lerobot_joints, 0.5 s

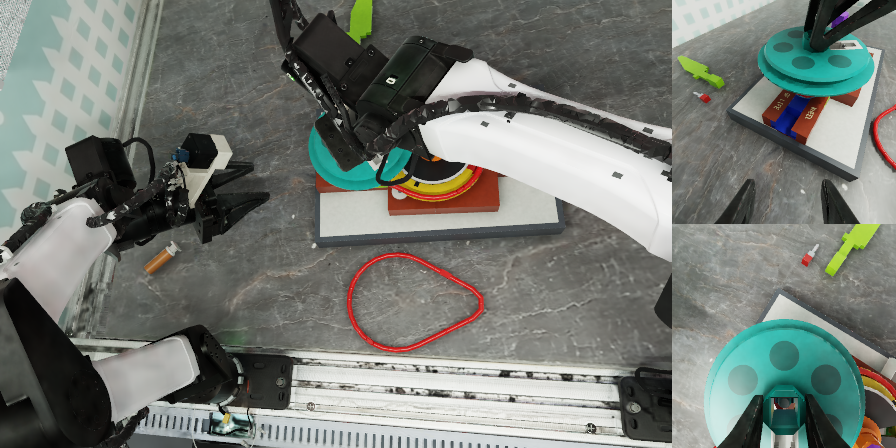R joints 56 119 106 -48 9 18, 309 110 150, 39 30 -87, 58 -81 -2, 30. L joints 24 76 32 -33 62 76, 255 259 110, 47 -75 -46, -85 -53 -1, 43. Camera -1 3 712, 31 21 -93, 7 -98 -20
{"right_j1.pos": 56.2, "right_j2.pos": 119.3, "right_j3.pos": 105.9, "right_j4.pos": -47.8, "right_j5.pos": 8.6, "right_j6.pos": 17.9, "right_grip.pos": 32, "left_j1.pos": 24.1, "left_j2.pos": 75.6, "left_j3.pos": 32.5, "left_j4.pos": -33.0, "left_j5.pos": 61.9, "left_j6.pos": 75.8, "left_grip.pos": 47}

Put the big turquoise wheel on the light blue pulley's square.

{"right_j1.pos": 56.2, "right_j2.pos": 119.4, "right_j3.pos": 103.9, "right_j4.pos": -45.7, "right_j5.pos": 8.5, "right_j6.pos": 17.9, "right_grip.pos": 0, "left_j1.pos": 24.1, "left_j2.pos": 75.6, "left_j3.pos": 32.5, "left_j4.pos": -33.0, "left_j5.pos": 61.9, "left_j6.pos": 75.8, "left_grip.pos": 46}
